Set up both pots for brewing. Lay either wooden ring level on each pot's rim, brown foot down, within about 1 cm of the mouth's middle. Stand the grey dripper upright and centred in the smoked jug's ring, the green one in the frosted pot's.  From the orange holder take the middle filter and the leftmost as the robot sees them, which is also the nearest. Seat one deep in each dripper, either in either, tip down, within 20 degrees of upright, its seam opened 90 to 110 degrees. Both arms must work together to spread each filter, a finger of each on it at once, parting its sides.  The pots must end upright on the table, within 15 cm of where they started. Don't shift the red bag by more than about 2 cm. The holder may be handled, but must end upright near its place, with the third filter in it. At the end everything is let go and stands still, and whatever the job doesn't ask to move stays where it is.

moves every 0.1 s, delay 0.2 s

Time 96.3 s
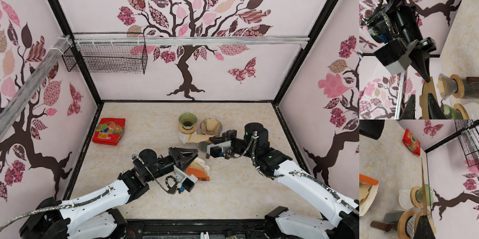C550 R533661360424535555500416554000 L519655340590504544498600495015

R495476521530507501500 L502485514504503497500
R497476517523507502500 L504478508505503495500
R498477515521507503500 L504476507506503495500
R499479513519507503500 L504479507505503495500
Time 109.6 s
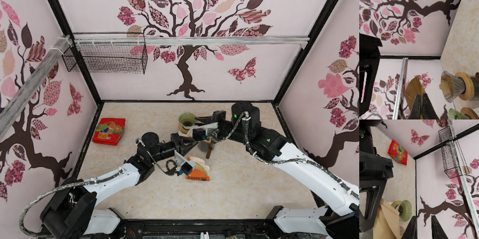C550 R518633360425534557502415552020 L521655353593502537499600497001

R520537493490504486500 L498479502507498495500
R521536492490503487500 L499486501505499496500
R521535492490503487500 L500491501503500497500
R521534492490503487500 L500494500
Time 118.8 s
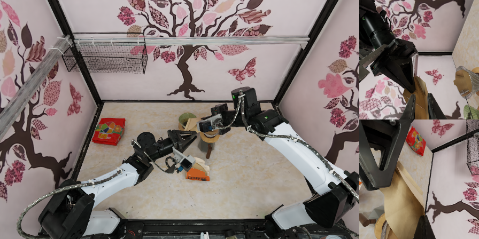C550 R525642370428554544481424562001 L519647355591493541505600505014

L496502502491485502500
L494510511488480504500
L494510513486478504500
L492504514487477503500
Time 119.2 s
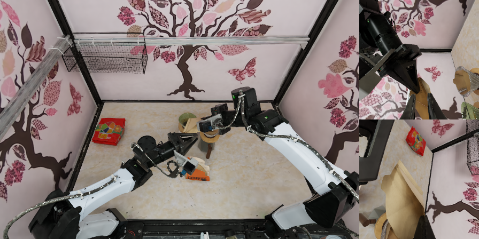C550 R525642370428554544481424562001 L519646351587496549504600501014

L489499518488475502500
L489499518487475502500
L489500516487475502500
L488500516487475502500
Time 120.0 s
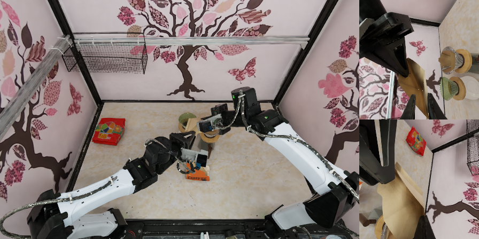C550 R525642370428554544481424562001 L517647355564515575501598479014

L497502508499495501500
L497501507499495501500
R500498499 L498501506499496501500
R500498499 L497499505500497500500
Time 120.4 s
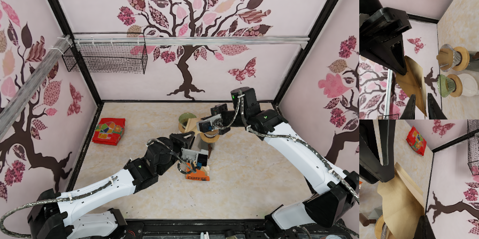C550 R525643370428554544480424562001 L517648355562518577501597477014

R500498499 L498499504
R500498499 L498499502
R500498499 L498499502
R500498499 L498499502
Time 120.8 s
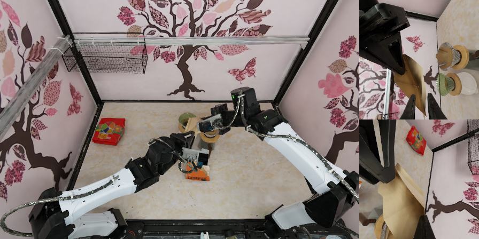C550 R525643370429554545480424561001 L517649356560519578501597476014

R500498499 L498499502
R500498499 L499499502
R500498499 L499499502
R500498499 L499499502
R499499499 L499499502
R499499498
R499499498
R499499498
R500500498
R500500498 L501502499501497500500
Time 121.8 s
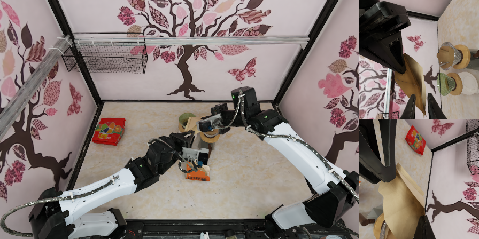C550 R525643370429554545481423561001 L516648356560518578501597477014

R499500498 L503505497502494499500
R499500497 L505506497503493499500
R499500497 L506507498503494499500
R499500497 L506506501502497498500
R499500497 L505504504
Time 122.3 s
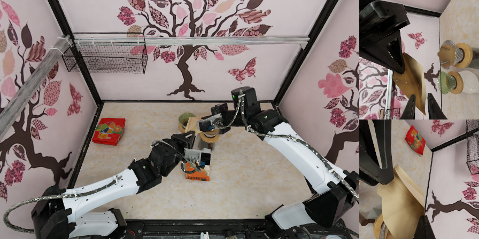C550 R525642371429554545481423561001 L517649357555517582502598479014

R499500497 L505502507
R500502496 L505501508
R500503496 L505500510
R502499503 L510497506
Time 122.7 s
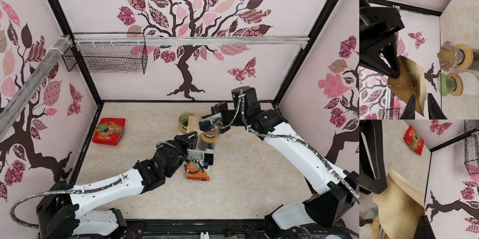C550 R525642370428553544481423561001 L519651358553516583503598479014

R502498504 L510494502501503498500
R502498504 L508494500501503498500
R500497502 L507493497500503499495
R500497502 L507493497500504499495
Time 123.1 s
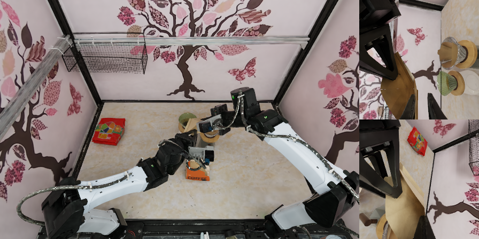C550 R525643369428555543480424562001 L519653361551516585503598480014

R500497502 L506494497500504499500
R500498502 L507496496500504499500
R500498502 L507497496500504499500
R500498501 L507497496500504499500
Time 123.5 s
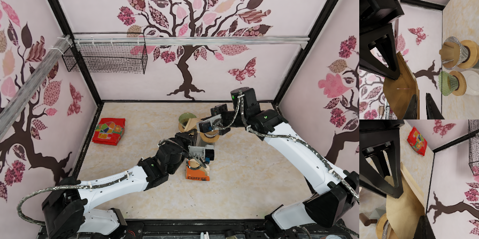C550 R525643369428555544480424562001 L519652362551515585504598480010

R500498501 L506497496500503499500
R500498502 L504499496
R501499503 L503500497
R501500503 L502501497
R501500504 L502501497
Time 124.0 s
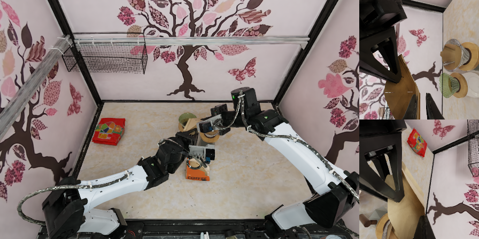C550 R525643369428554543480424562001 L520651362552514584505598480010

R501500504 L501501498500501500495
R501500503 L500501499500501500495
R501500503 L499501499500500500495
R501500503
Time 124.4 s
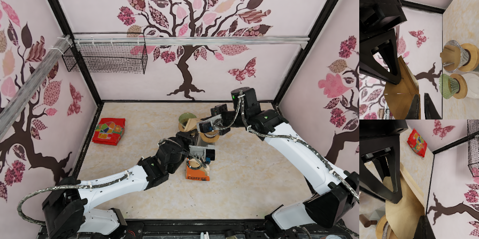C550 R525643369427554543480424562001 L521651361553514584505598480004

R501499503 L498501500
R501499503
R501499503 L498501500
R500499503501502499500 L498502500500499501506
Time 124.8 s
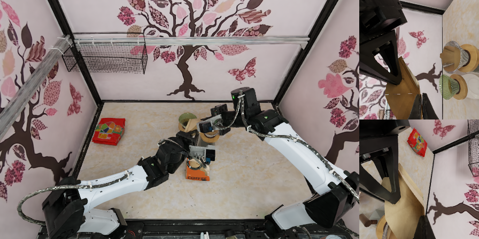C550 R525643369428554543480424562001 L521651361554514583504598480001

R499498502500503499500 L499503499501498502500
R497497502499504498500 L499504499503498504500
R495497502498506497500 L499506499505497506500
R494497502496508497500 L500508499506496508500
R492500502495509496500 L500512500506495509500
R492501502495510496500 L500513500505494510500
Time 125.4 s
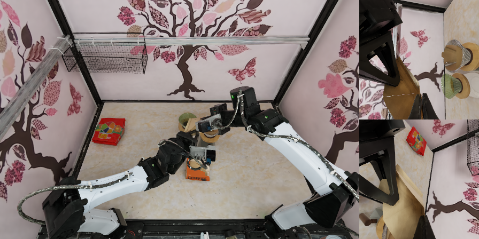C550 R524641368430555545480424562001 L521650361552512584502599484001

R491502502495511496500 L501514501505493510500
R491503501495511496500 L501513501505493511500
R491503501496511496500 L501513501504493511500
R493504502497508497500 L501512501503495508500
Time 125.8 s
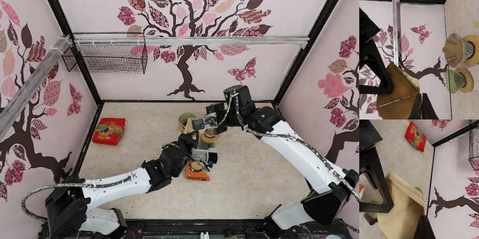C550 R522639368436559549484427567001 L521651361547511588495599490001

R494504502498508497500 L501511501502495508500
R494504501498509497500 L502510502502494508500
R493503501498509498500 L502510502502494508500
R494502502499508498500 L502509503501494508500
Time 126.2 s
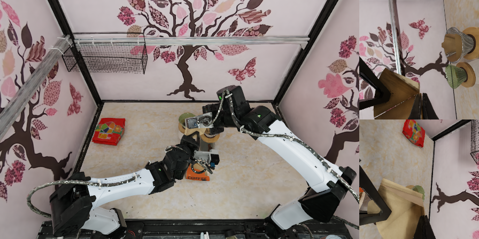C550 R520639367441562552488429570001 L521653361541510591488599494001

R496501502500507498500 L501506503501495507500
R496500502500505499500 L501505502500496506500
R497501502500504499500 L501504502500497505500
R498501503 L501505502499498504500
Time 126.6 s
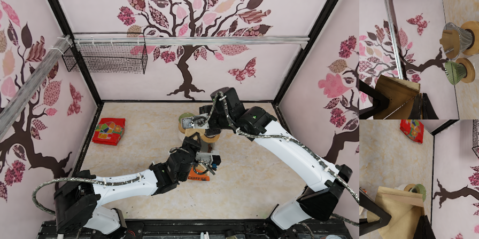C550 R518640367446563556492430571001 L521654361536510593484599495001

R499502503 L501505503499498503500
R499502503 L501505502499499503500
R499502503 L501504502
R498501502 L500504501
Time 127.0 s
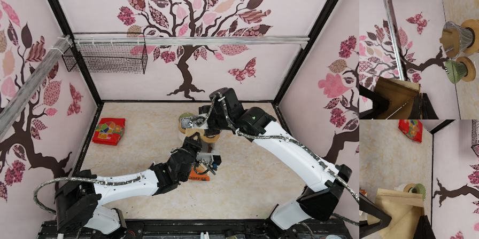C550 R518640367447563557493430571001 L522654361535511593482598496001

L501503501
L501503500
L501503500
L501503499
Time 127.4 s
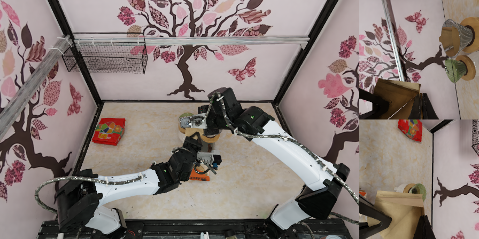C550 R517640367447563557494431572001 L521654361534511594481598495001

L501503499
L501502499
L501502500
L501502500
hold
L501502499
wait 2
R501500500500499500532
R500500500500499500532
R500500500500499500519
R500502499 L499495500
R500503499 L499494501502499497500
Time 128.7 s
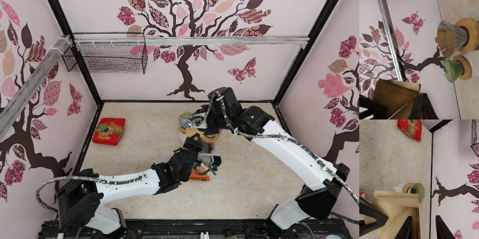C550 R517639368448563558493429570032 L522657361534514593478597493001

R500503499 L499494500502499497500
R505497493 L499494500502499497500
R511490487 L499495500
R518484481 L499496500
R524478477 L499498500
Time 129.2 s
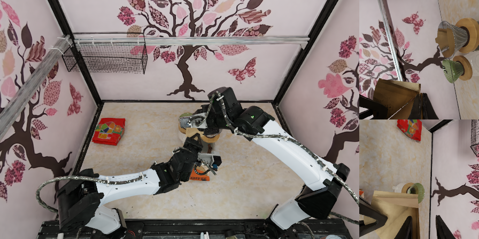C550 R517639368448563558492429570032 L522656361534513593479598494001

R536478479
R544484482
R543494486
R541510491494500501500
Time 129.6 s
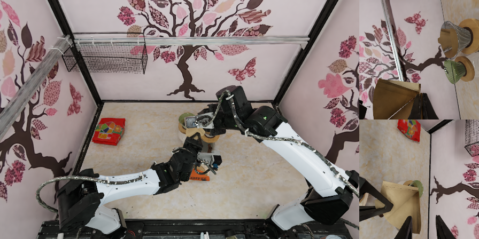C550 R523632363447561559494428569032 L522655361534512593481598495001

R538525494491500503500
R533530497490500504500
R523532501490501508495 L499501506494500498500
R513532505491502513495 L499502513489500496500
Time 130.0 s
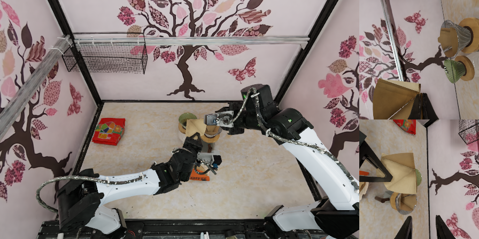C550 R539633363449561560499429571032 L522655361534512593481598495001

R508531507491502514500 L500502515486500495500
R507531510490504516494 L501499518484501493500
R506529512491505518495 L502504518481502493500
R506527510492505518500 L502509516481502495500
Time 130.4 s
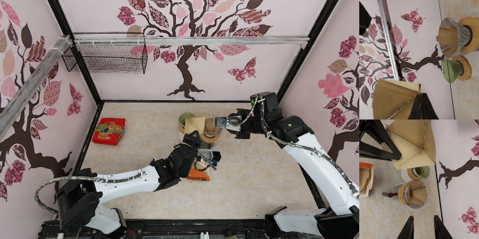C550 R546644366448563558509437577026 L521655365533517593485598488001

R506528511492505518495 L503512516480502495500
R506527512492506519495 L503513515479503494500
R506524511492505518500 L502511514480502494500
R507528511491506519500 L501509514480502494500
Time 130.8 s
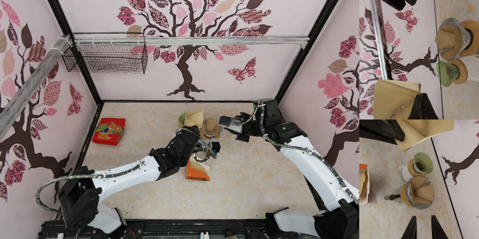C550 R551655371445561557524446581019 L520655371534529590491596473001

R507531513490506519500 L502509514480502493500
R506533512490505518500 L502509513481502494500
R507536513489505518495 L502509513480502494500
R507535513489506518495 L502509513479502493500
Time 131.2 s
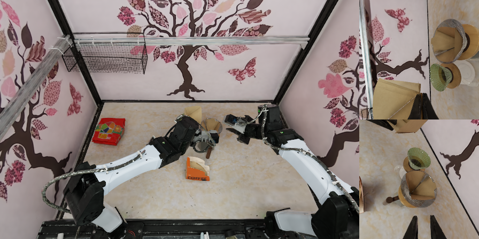C550 R556664376441556559539456581018 L520656377536540584497591458001

R507532512490505517494 L502507511480502493500
R507533512490506518494 L500508511479502493500
R508534512490506519500 L500509511479503493500
R508532510490505518500 L501508510480502493500
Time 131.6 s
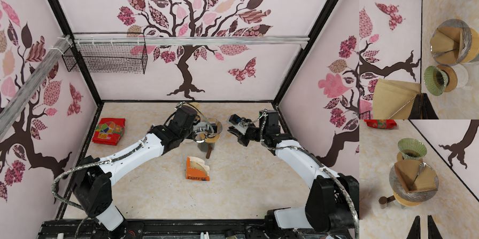C550 R560675382439553559551469580009 L520658382538551577503583444001

R509534511490506518500 L500508510479502493500
R508533512490506518500 L501508509478502493500
R507531509491505517500 L501507508480502493500
R497527507492504515495 L499508509477502493500
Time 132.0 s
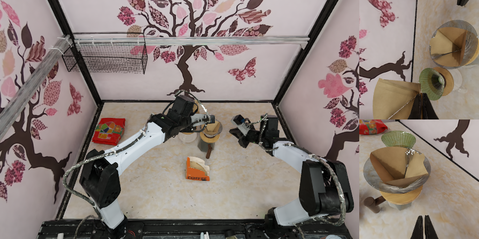C550 R564686387437549561562484577005 L520659388542560568508573432001

R488521506494503513495 L499510510474502492500
R479514504495501510500 L499514512474502491500
R474511500496499507500 L498521507475502492500
R475508497496499504500 L499524499478503494500
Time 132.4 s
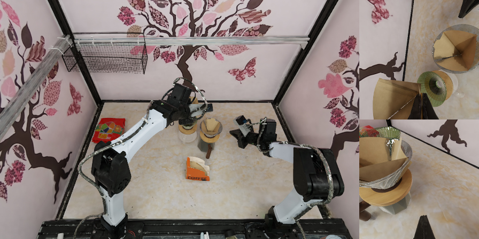C550 R566694392436545563568495573000 L520659396546567558513559421001

R486507497497500503506 L501522494483503495500
R495509497496501502500 L502516491488503496500
R499510497496501502500 L501512492492502497500
R499510495496501501500 L500513493493502498500
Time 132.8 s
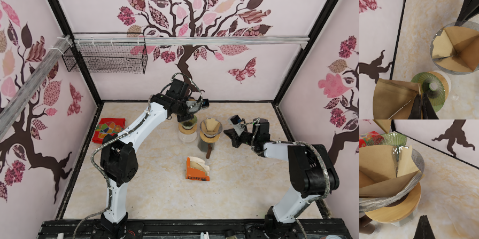C550 R559694393433542561567498574000 L519665399549573547515546412001

R499510495496501501500 L499516494494501498500
R499510494495501501500 L500514496495501498500
R498510494495500501500 L500512497496501498500
R498509495496500500500 L500504498497501497500
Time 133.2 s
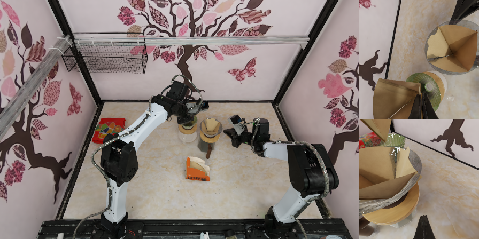C550 R560694393434542562568498574000 L519669398550575543515542410001

R498507496 L500502498497501497500
R499504496 L500501498497501498500
R500503498 L499501498497501498500
R500501499 L499501498497501498500
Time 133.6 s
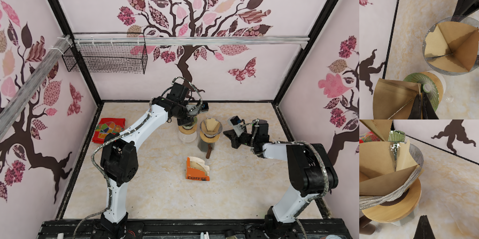C550 R559696392434543561568500573000 L519671398550575543515542410001

L499501498497501498500
L499501498497501498500
L500501497
L500502497
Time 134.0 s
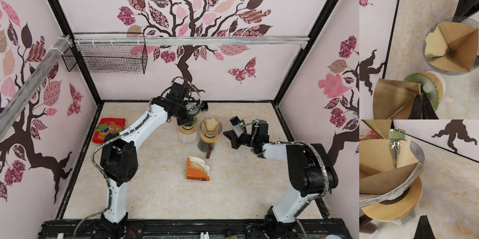C550 R559696392434544561568501573000 L519670398551575542515541410001

L500502498
L500502498
L499502499
hold
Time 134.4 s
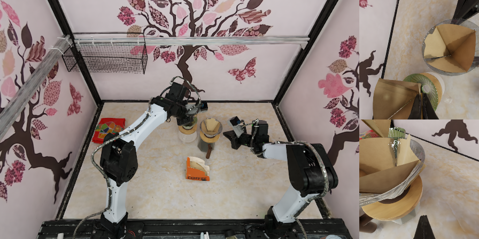C550 R559697392434544560568502573000 L519670397553575541515539409001

hold
hold
hold
hold
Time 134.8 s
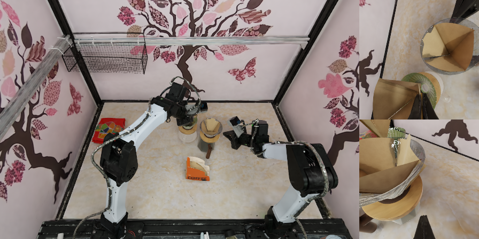C550 R559697392434544560568502573000 L519671397552575540515538409001

hold
hold
L500498501
L500498501
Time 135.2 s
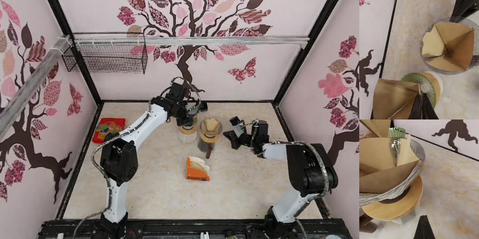C550 R559697392434544560568502573000 L519671397552575540515538409001

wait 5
R495499501 L499509501501500500500
R491500501 L498519502502501501500
R489500501 L498526502503502501500
R491499502 L498526501503502501500
R493499503 L500518503504502499500
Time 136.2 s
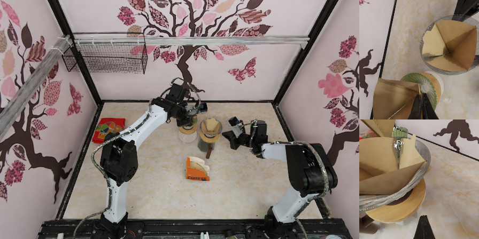C550 R557697391433545560567501574000 L519674397552576540515538409001

R494499503 L501511504505501499500
R493499503 L501509503505501499500
R493499503 L501510501504501499500
R492499502 L501507500503501499514
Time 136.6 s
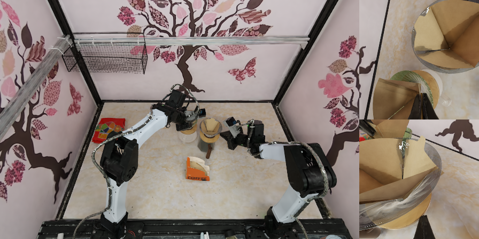C550 R555697391434545560567501574000 L518681397551576540514538409001

R492499502 L501502500503501499511
R494500502 L499494498503501499506
R496500502 L497490494
R506500503 L496484491
